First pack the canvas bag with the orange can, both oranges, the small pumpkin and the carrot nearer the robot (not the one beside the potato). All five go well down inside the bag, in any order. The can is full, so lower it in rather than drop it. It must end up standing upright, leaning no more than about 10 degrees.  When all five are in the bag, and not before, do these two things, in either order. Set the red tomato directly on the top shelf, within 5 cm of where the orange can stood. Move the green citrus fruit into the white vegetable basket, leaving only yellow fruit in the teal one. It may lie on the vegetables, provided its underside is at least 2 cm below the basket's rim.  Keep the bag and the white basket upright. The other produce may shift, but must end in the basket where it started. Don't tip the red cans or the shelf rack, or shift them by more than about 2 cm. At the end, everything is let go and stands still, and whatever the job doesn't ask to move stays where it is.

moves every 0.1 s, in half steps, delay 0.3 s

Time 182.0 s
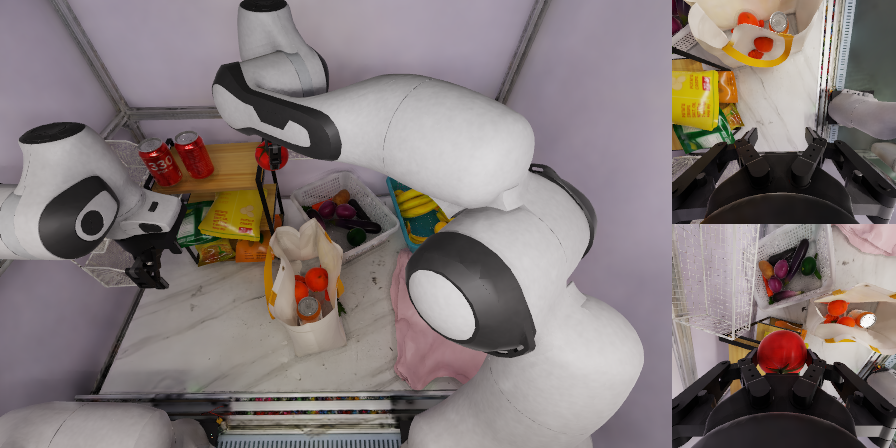C551 R455619399484597518522522405071e537567292 L407641333500600500499500400076e400567213

R418476503
R416486505499496502490
R417490507
R422492507
R439506504
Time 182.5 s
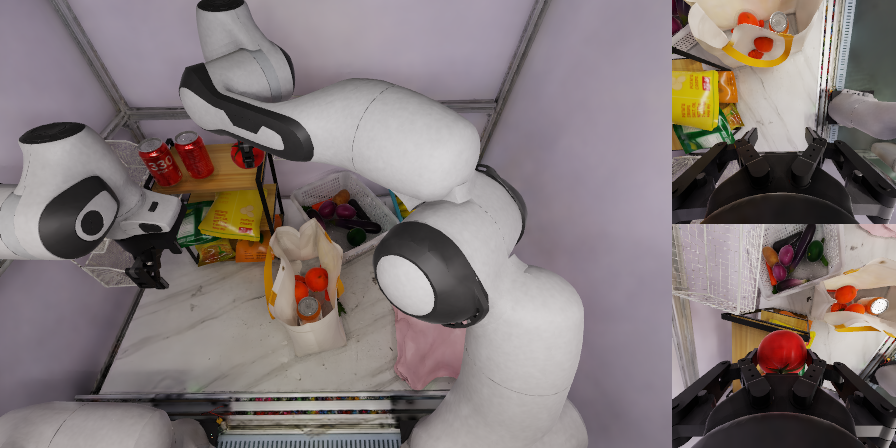C551 R440619401485597519523522405071e529575301 L407641333500600500499500400076e400567213

R460514500
R478518499
R487510498
R489502494
R489496492
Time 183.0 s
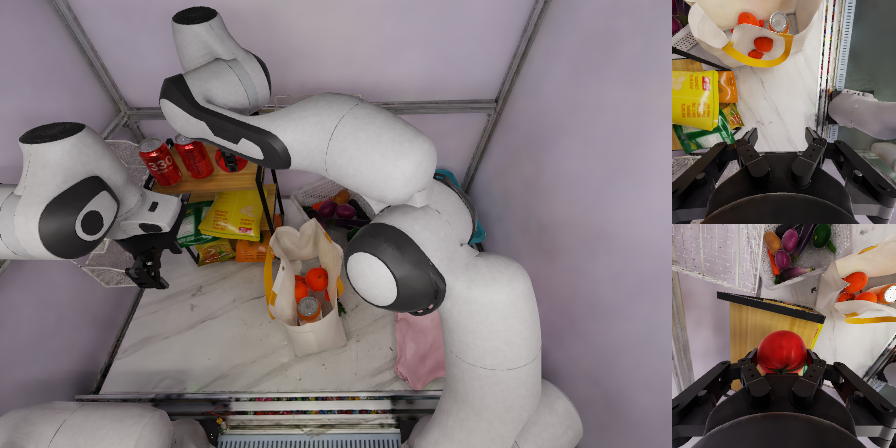C551 R430625403486597518523521405071e522583307 L407641333500600500499500400076e400567213

R488496489
R492492487
R494494485
R495496484
R495502484
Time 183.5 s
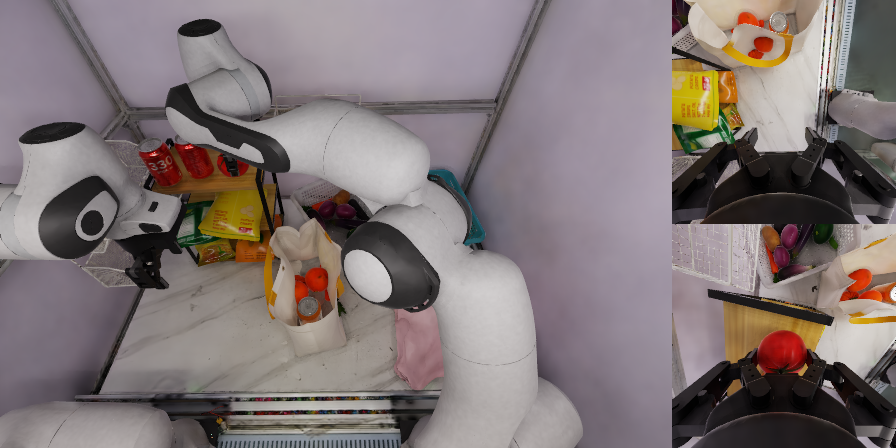C551 R429629405486597517522520405071e521585309 L407641333500600500499500400076e400567213

R496502482
R499502482
R500502480
R500502480
R500502480
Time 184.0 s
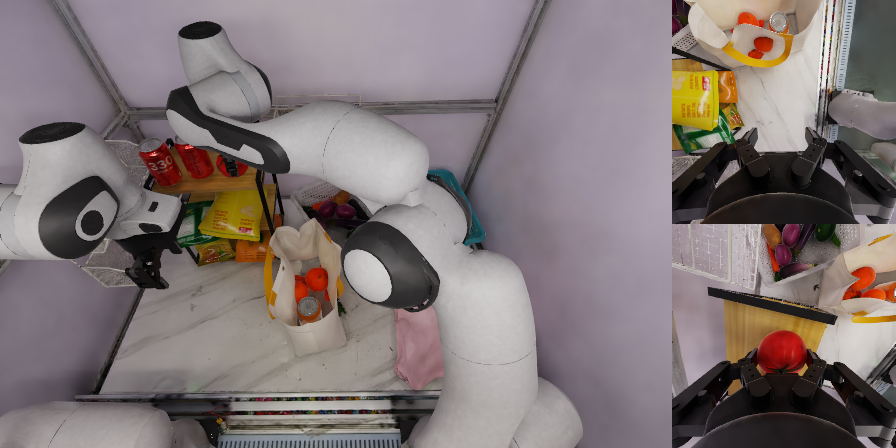C551 R428630405485597518522521405071e521585309 L407641333500600500499500400076e400567213

R500500480
R503502480
R503502480
R504502481
R502502484
R501502488
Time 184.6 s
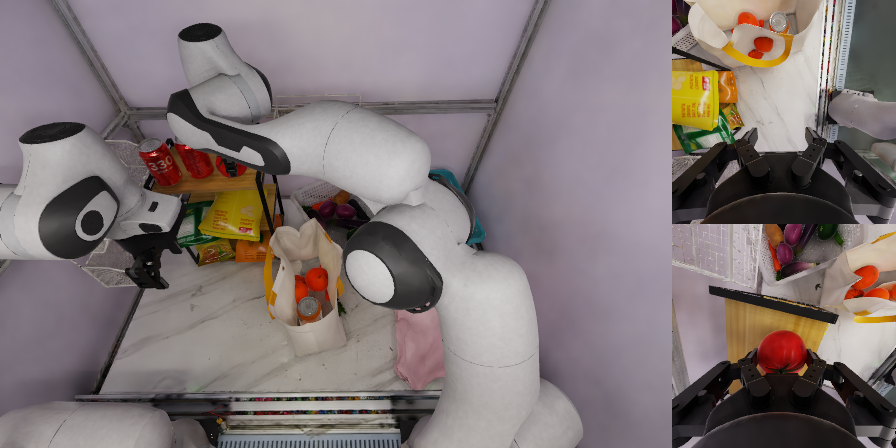C551 R428630405484597520523523405071e522584308 L407641333500600500499500400076e400567213

R499502492
R498502496
hold
hold
hold
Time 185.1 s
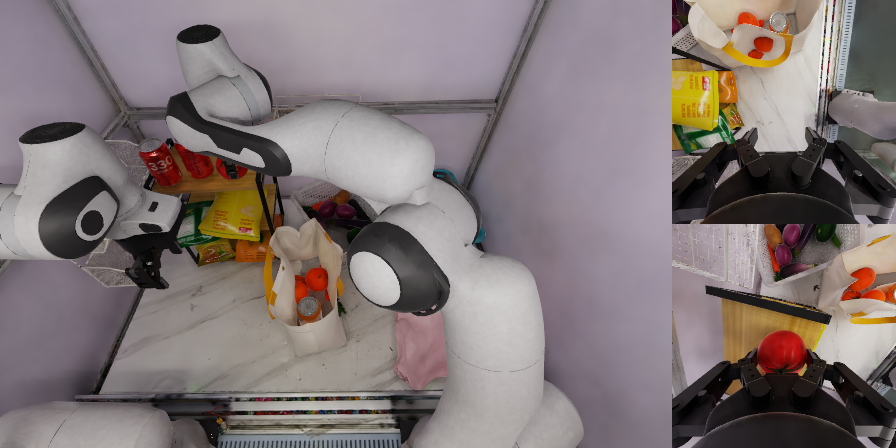C551 R428630403485597519523523405071e523582306 L407641333500600500499500400076e400567213

hold
hold
R498502499498500499514
R498502499498500499514
R498502499498500499514
R496498505500500500509
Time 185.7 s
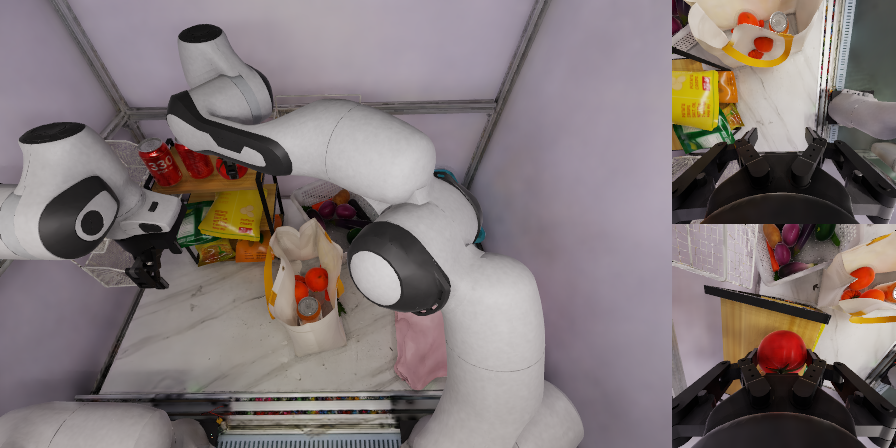C551 R428630403484597519524522405071e523582306 L407641333500600500499500400076e400567213

R496492509
R494490511
R494488511
R496490509
R497494508
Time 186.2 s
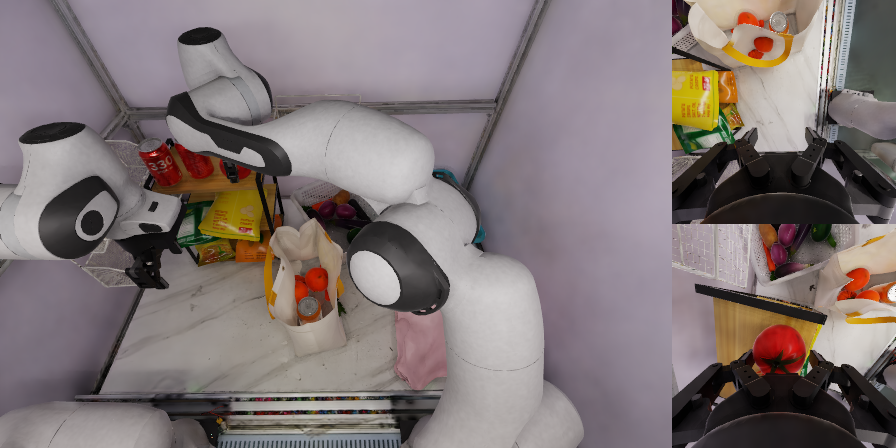C551 R429631402485598516524520405085e523582307 L407641333500600500499500400076e400567213

R498498506
R499502504
R504474498
R510444493
R518418486
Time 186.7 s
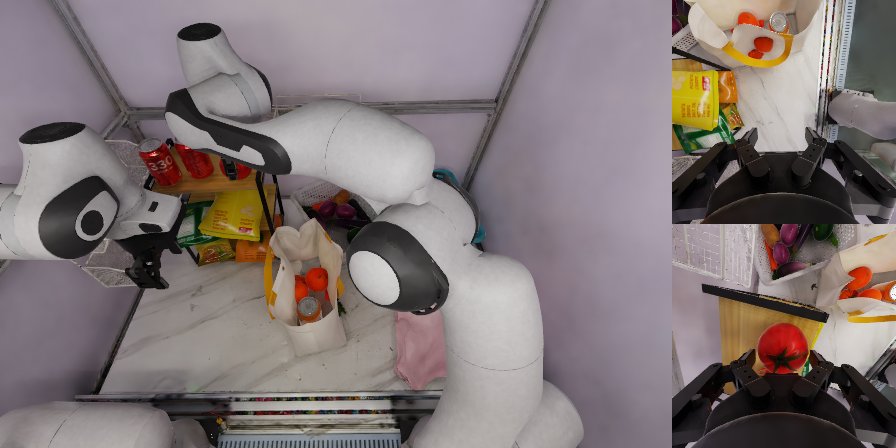C551 R428629403484597517524521405085e522582307 L407641333500600500499500400076e400567213

R524402478
R539412459
R552426441
R555448437
R569468425
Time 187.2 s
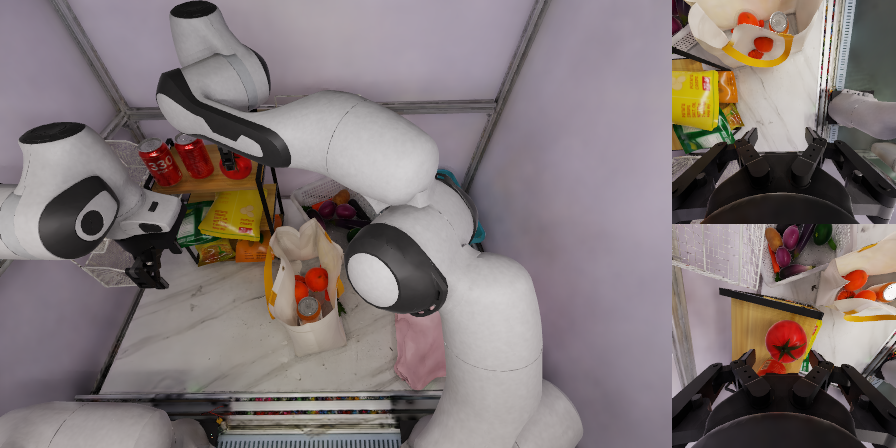C551 R429619402484597519524522405085e522582306 L407641333500600500499500400076e400567213

R582482414
R587490408
R577496421
R574502425504502495500
R565506434
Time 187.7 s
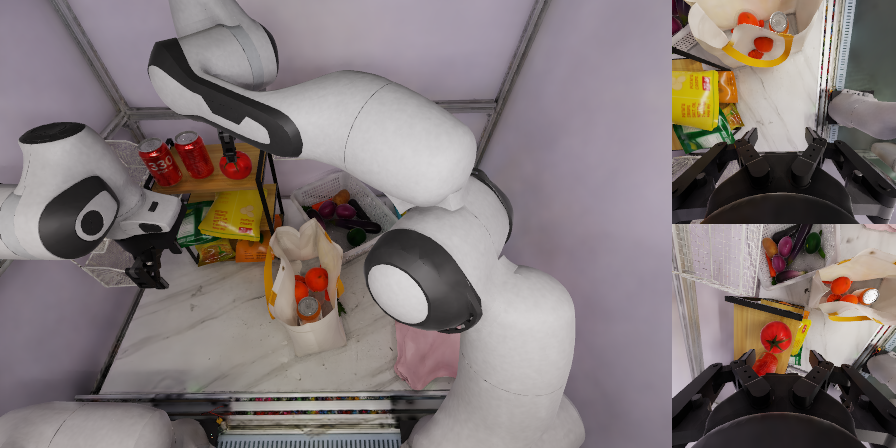C551 R436609394482597517524521405085e528574298 L407641333500600500499500400076e400567213

R559510439
R555510447
R549510455
R545510461
R541512466
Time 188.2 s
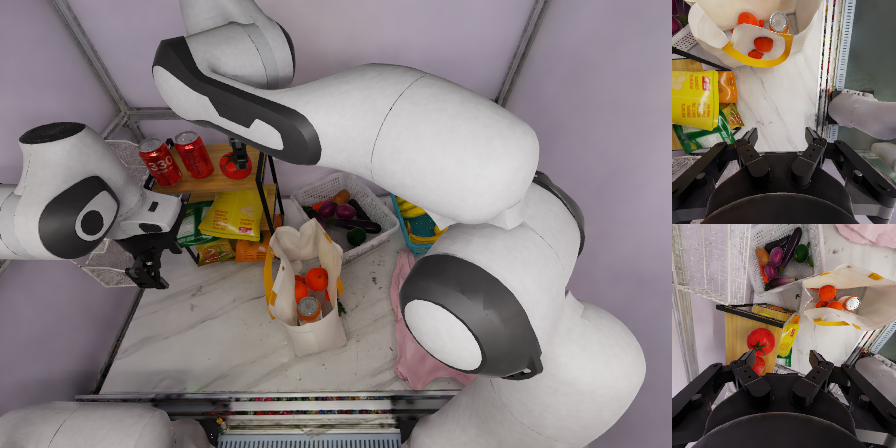C551 R444606384483597518525521406085e534565286 L407641333500600500499500400076e400567213

R537512468
R536510469
R537510471
R534510475
R530510480
